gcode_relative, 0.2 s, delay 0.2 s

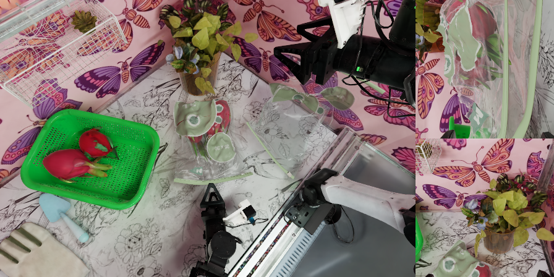R 272 -334 445, 94 1 -35, 1 -100 0, 70. L 231 -93 63, 71 -66 -24, -25 8 -96, 58. Camera 163 7 749, 27 -29 -92, -73 -69 1

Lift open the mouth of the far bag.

T1 G91 G1 X0.1 Y0.0 Z1.4 A0.1 B-0.4 C0.0 S70.4
T2 G91 G1 X9.4 Y-9.3 Z1.0 A0.0 B0.0 C0.1 S59.7
